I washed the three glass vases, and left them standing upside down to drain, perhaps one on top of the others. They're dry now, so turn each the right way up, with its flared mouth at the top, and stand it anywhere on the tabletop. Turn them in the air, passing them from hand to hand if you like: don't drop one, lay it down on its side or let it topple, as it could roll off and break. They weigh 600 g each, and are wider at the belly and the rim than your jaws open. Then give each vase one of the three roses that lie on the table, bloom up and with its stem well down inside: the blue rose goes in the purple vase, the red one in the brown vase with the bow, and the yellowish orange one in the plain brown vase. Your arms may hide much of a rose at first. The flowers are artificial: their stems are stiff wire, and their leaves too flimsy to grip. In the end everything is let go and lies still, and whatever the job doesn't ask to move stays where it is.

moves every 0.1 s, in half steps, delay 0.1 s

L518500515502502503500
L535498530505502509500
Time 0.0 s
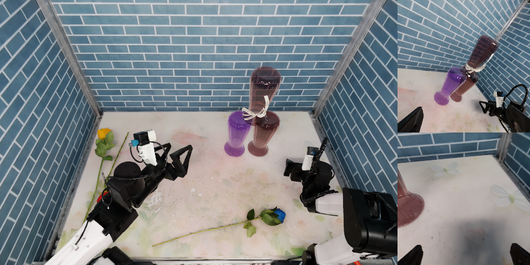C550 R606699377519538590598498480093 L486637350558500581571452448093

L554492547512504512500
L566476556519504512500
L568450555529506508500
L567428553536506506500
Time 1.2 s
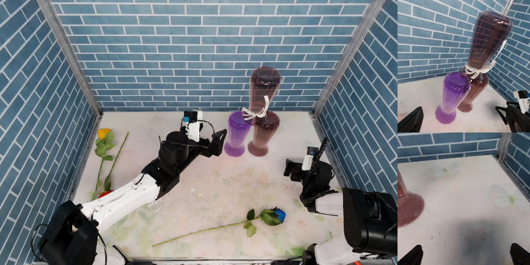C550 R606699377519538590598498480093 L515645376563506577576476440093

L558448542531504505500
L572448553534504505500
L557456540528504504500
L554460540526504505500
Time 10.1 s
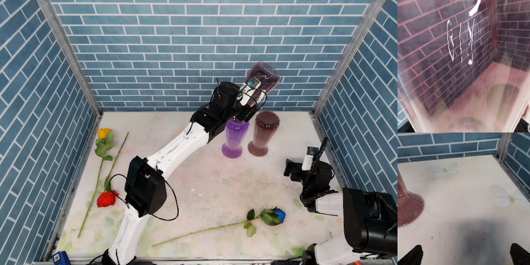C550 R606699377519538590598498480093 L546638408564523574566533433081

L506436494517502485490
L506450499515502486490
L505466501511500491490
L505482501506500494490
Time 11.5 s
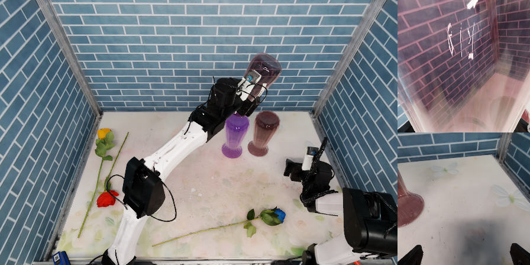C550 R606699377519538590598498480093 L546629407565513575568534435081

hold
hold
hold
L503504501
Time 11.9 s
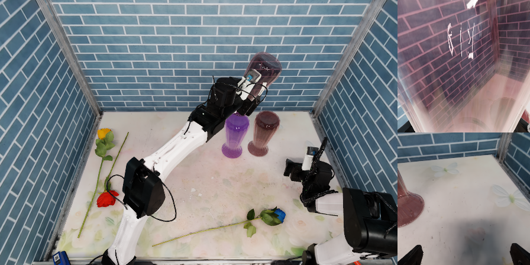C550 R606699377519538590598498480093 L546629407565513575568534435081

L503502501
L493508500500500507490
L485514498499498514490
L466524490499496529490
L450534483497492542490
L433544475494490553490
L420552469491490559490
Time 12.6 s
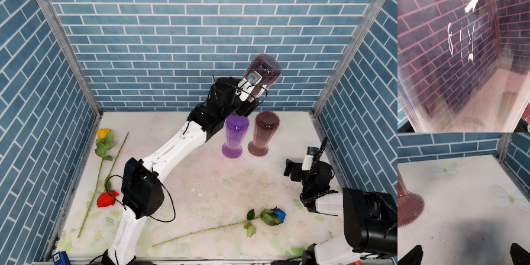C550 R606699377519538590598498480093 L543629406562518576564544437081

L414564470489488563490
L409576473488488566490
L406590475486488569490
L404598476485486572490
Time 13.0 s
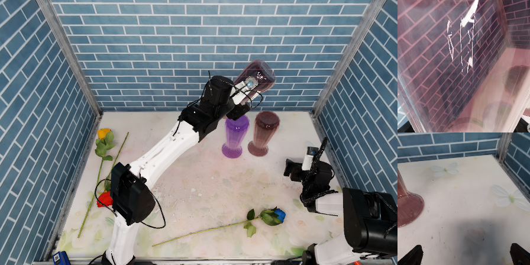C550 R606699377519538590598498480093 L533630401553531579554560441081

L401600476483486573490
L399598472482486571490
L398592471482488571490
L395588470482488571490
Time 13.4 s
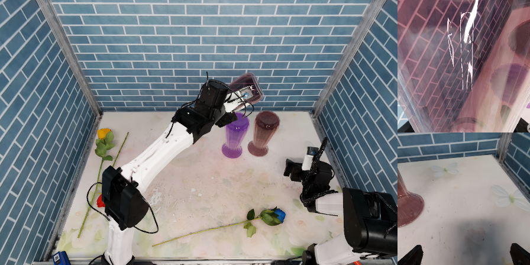C550 R606699377519538590598498480093 L522637398538545581536573442081

L393586469482488571490
L391588467481488570490
L391590467480486571490
L390592469479486573490
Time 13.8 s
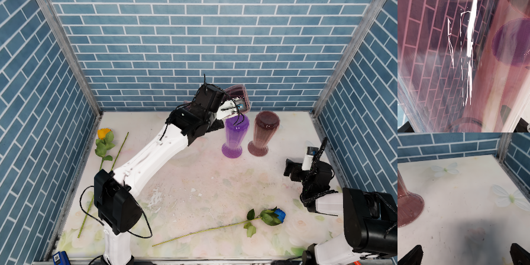C550 R606699377519538590598498480093 L511642395522554582517580443081

L390592469479486573490
L388594465477486575490
L385592464476486576490
L385588464476486576490
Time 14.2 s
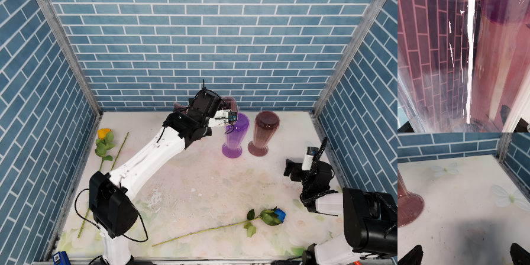C550 R606699377519538590598498480093 L502647393507558581499581442081

L385586464477486577490
L382586464475484578490
L381584462475484578490
L381582462474484581490
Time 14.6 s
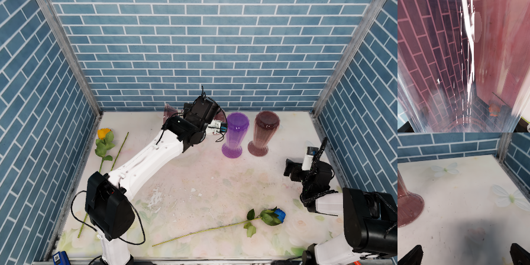C550 R606699377519538590598498480093 L491654392487560579477576439081

L380580460473482582490
L380574460473482582490
L382572459471482583490
L378572457470482586490
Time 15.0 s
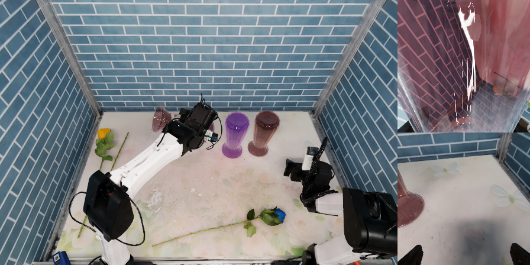C550 R606699377519538590598498480093 L482660391470557576460565436081

L380570456471482588490
L380568456469482589490
L383562457471480588490
L384554456472480589490
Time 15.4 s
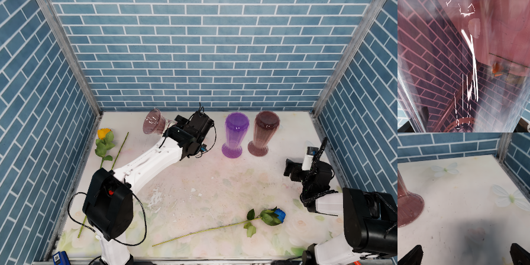C550 R606699377519538590598498480093 L472666389454552572446548431081

L387556456470480590490
L389562452467480592490
L393566450465478593490
L396572451462478595490
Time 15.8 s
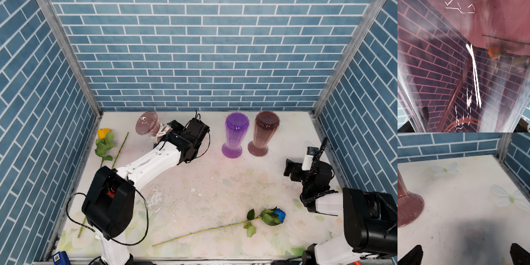C550 R606699377519538590598498480093 L463670388440541569439533427081

L404582450463478593490
L413594452461478589490
L426600451462480577490
L436594452465484566490
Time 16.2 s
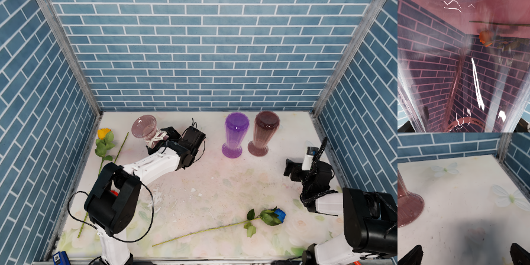C550 R606699377519538590598498480093 L457679387430531564438517424081

L443572453470486558490
L445564452470486555490
L447560450471484553490
L446564449468484552490
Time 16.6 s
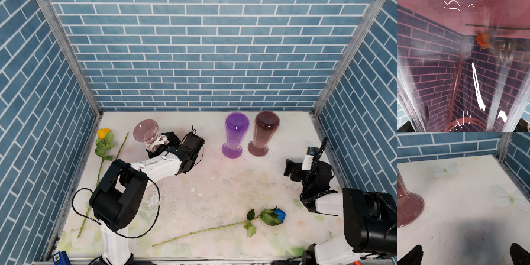C550 R606699377519538590598498480093 L457683388429528565437517424081

L444568445466484551490
L443568444466484551490
L443566444467484550490
L441568442467484550490
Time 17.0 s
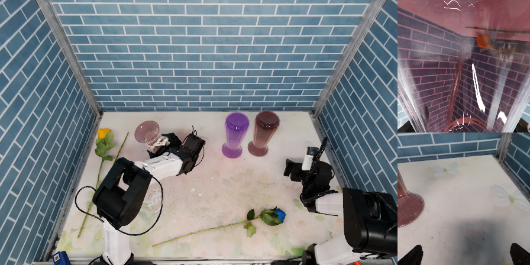C550 R606699377519538590598498480093 L457686389429528564437516424081

L440568440467484550490
L440562440467484550490
L440556440467484550490
L440550440467484550490
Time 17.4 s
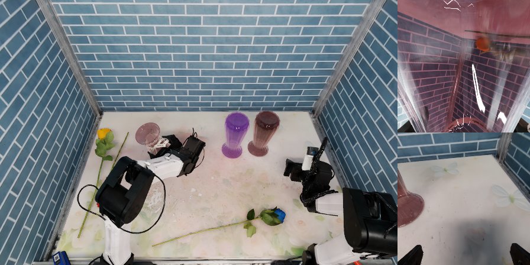C550 R606699377519538590598498480093 L457688389429528564437516424081

L440548440467486550490
L440548440467486550490
L440548440466486551490
L445540444466486551490
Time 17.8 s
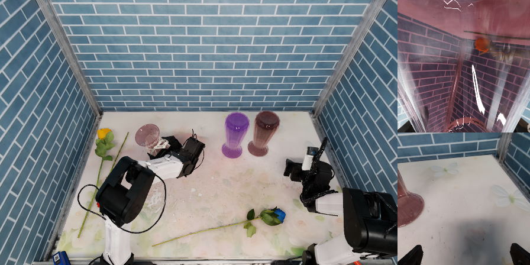C550 R606699377519538590598498480093 L456690388428527564438514423081

L455524452470488544490
L463522459470492535490
L471520464470496528490
L478520471473498521490
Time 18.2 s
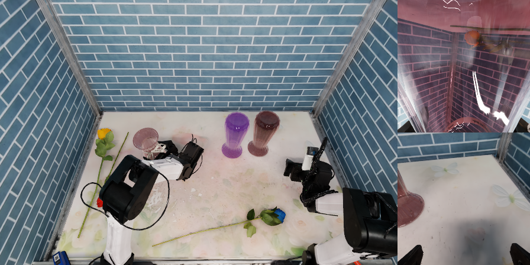C550 R606699377519538590598498480093 L451692384421519558441504419081

L486518476474500516490
L491516482477502512490
L494516487479502508490
L497514490483502506490
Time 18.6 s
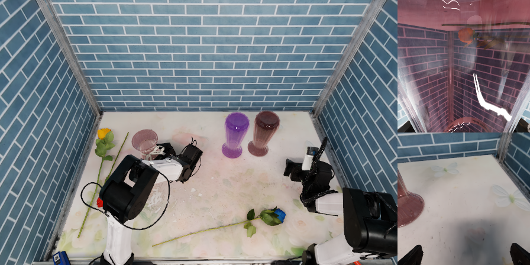C550 R606699377519538590598498480093 L450692382419517557442497418081

L499512494486502504490
L500512496488502500490
L502510499492502498490
L503510501493502497490
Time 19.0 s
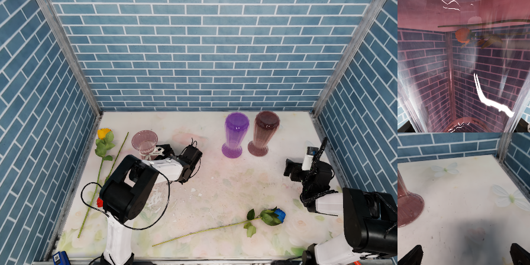C550 R606699377519538590598498480093 L449693381419517556443493418081

L504510502493502497490
L504510502493502497490
L504508502495502496490
L504508502
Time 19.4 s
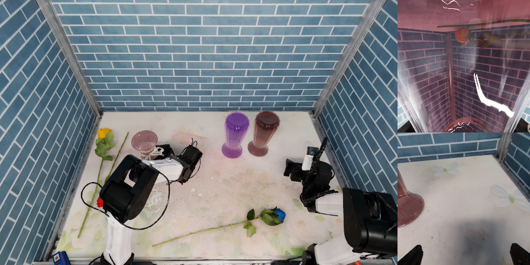C550 R606699377519538590598498480093 L449693381419517556443493418081

L504508502
L505508501
L505508501
L505508501
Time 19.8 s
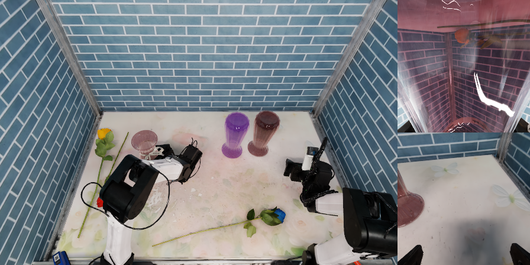C550 R606699377519538590598498480093 L449693381419518555443493418081

L503508501
L503508501
L503506501499502498514
L503506501499502498512
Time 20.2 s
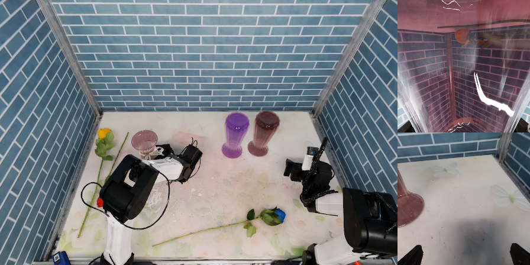C550 R606699377519538590598498480093 L449693381419518555443492418081

L500506500499502498511
L496492498505498504500
L495484499509496506500
L495482499510496505500
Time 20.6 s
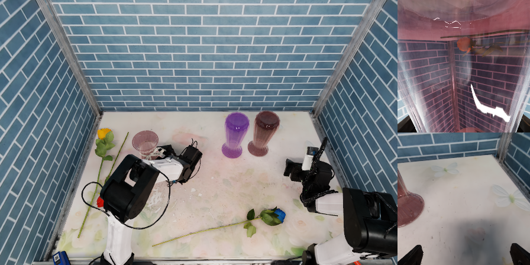C550 R606699377519538590598498480093 L450696381421524556441490420092

L495482499509496506500
L496482498509496506500
R499500503499502505500 L500480496508498505500
R499500505495502510500 L504480495505500501500
